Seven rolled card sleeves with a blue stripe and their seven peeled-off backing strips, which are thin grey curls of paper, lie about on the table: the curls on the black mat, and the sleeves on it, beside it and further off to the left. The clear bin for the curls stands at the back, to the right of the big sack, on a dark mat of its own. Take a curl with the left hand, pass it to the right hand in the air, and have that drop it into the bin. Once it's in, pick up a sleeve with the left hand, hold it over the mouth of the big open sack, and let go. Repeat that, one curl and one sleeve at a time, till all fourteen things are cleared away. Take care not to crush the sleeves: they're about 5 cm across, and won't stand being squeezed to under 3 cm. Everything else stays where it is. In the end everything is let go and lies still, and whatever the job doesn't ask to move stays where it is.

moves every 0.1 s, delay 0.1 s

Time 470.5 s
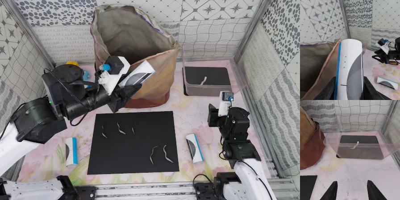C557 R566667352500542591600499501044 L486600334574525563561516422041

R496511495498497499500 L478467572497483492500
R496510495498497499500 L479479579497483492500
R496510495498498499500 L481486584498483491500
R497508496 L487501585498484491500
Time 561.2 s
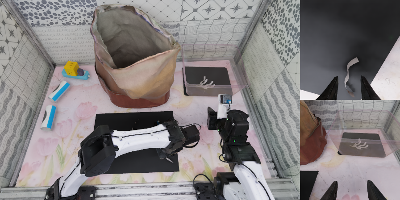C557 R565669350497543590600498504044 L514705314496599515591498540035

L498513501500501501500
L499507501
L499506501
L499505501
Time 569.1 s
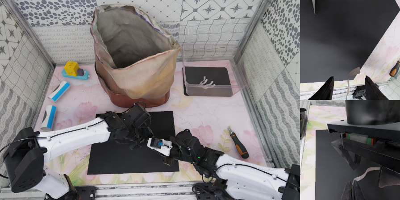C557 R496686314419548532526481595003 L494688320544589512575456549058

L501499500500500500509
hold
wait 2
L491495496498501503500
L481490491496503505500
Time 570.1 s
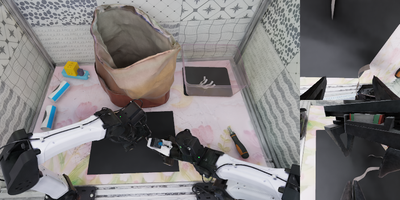C557 R496685314418548532526481595003 L488684320539592510578461549074

R530508510497511500500 L443498500509508508500
R543515519495517499500 L430518497508511514500
R552506536495525499500 L423520505508514517500
R554493548496530499500 L423513515510515517500
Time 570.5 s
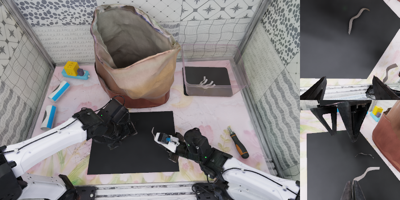C557 R504682320421543544539481590003 L471683320534593514582463543074

R552481556496532500500 L426502528513516515500
R550471562497532500500 L427497532514517515500
R550467564497533500500 L427497533514517516500
R552470564496534500500 L427499532514517517500
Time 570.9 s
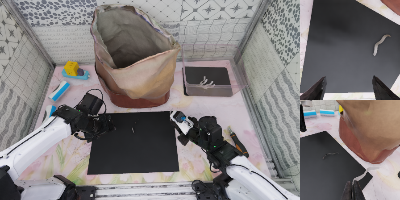C557 R520672340439540568567481571003 L446686329522595521590472534074

R553476562495533501500 L427500530514517518500
R555477561496532502500 L427501530514517519500
R556480562496531503500 L427499531514517519500
R556484563495529504500 L427499533514517520500
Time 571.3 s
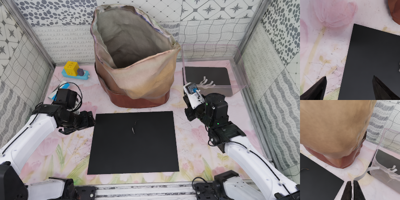C557 R535661362463540584587484546003 L422687337510595529596483523074

R557494564493528505500 L426499533513517520500
R559500564493527505500 L425497534513517520500
R560508563492526506500 L425496533513515519500
R560512563492526507500 L426494534514514519500
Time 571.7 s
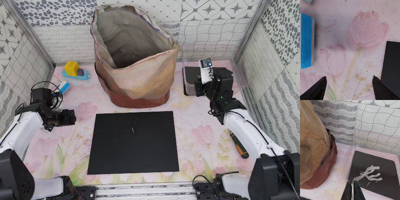C557 R552656385485543589597490521003 L397689343496594535599499514074

R554517556493523507500 L435492531513512516500
R547521549493520506500 L443492528512510513500
R534522534494514504500 L458492522510507509500
R526521525495510503500 L470493517508505506500
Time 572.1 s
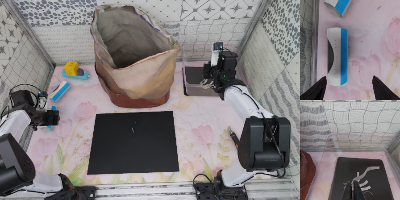C557 R567658405501547589600497500003 L376692347487591540599511508074

R516516511496507501500 L484491514507504504500
R510513505496505501500 L492489513506503503500
R507510501497504500500 L496488513506502502500
R506510501497503500500 L496488512506502502500
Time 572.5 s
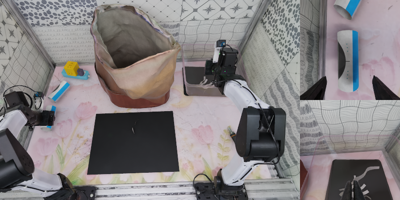C557 R570661409504548588600499496003 L371693348485590541599514506074

R506511500496503500500 L497489511506501501500
R506511500496503499500 L497490511505501501500
R506510500497503499500 L498491509505501501500
R505508499498502500500 L498493506503501501500
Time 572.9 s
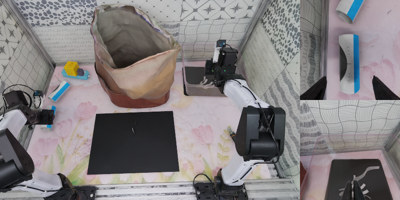C557 R571662409506549587600498494003 L370692350484589544599515505074

R503504499 L500497503
R501502499
R500502499
R499502500
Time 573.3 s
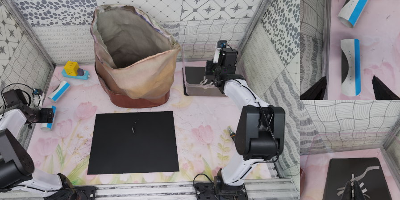C557 R572663409507550586600498493003 L370690351484588545599515505074

R499502500
hold
R499502500
R499502500
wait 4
R499501499500500500540 L496502504503499501500
R499501499500500500540 L492503510505498502500
R499501499500500500525 L491514513505497502500
R500500500 L491529513503497502500
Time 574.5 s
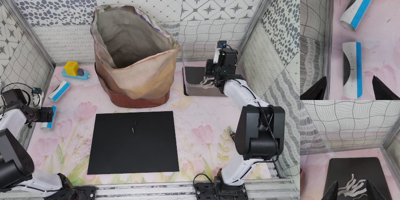C557 R572663409507550586600498493043 L368690354482585549598518506074

L495542508500497499500
L498547502497498498500
L500538499497498498500
L501528498497498498500
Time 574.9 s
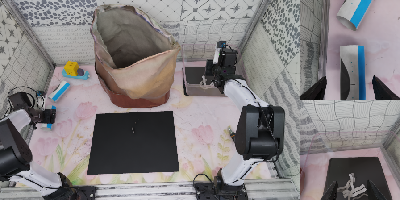C557 R572663409507551586600498493043 L367701356483587547598516506074

L501516498
L502511497
L502509496
L502509496
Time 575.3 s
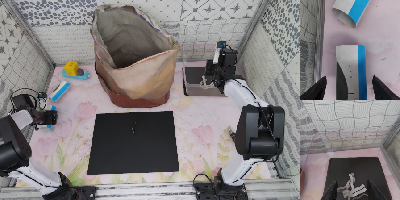C557 R572663409507551586600498493043 L367704356483587546599516506074

L502509496
L503509495
L503509495
L502507495
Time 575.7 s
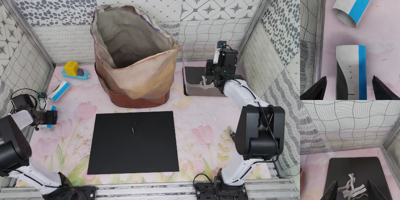C557 R572663409507551586600498493043 L367705356483587546599515507074

L500504497
hold
hold
hold
